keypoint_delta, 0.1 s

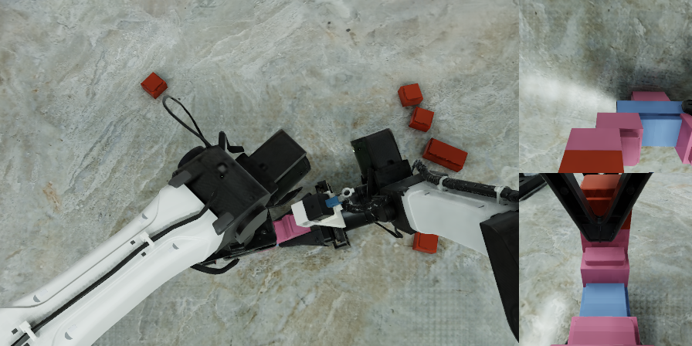R 38 706 122, -92 30 -25, -26 2 96, 31. L -37 647 99, -2 100 -2, 96 3 27, 55. Camera 742, 0 96 29, 100 0 0

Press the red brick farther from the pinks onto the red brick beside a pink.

R500500500492501530508500470 L494463503504500498494500503
